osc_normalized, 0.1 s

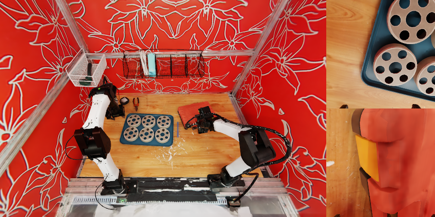R 359 -216 63, 53 6 -84, 84 11 54, 83. L 357 315 192, 11 -1 -99, 18 -98 3, 59. Camera -143 45 865, 64 -2 -77, -5 -100 -2

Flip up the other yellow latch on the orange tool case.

[0.008, -0.082, 0.006, 0.007, 0.000, 0.000, -0.85, 0.000, 0.000, 0.000, 0.000, 0.000, 0.000, -0.33]
